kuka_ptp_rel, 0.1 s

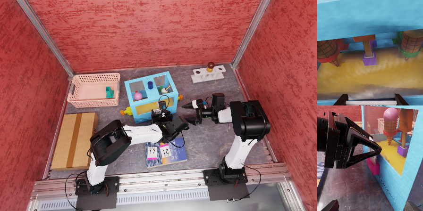R joints -1 108 38 28 -82 -42, 314 -145 94, 13 98 -12, 99 -13 2, 69. L joints -63 117 72 -14 -68 -49, 331 -2 106, 92 25 -32, 22 -97 -13, 47. Camera -119 4 887, 53 -1 -85, -6 -100 -2

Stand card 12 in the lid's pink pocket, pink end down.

R: GRIP(69.7)
L: PTP_REL {A1 0.00, A2 -0.09, A3 -0.30, A4 0.33, A5 -0.01, A6 -0.24}
L: GRIP(42.6)
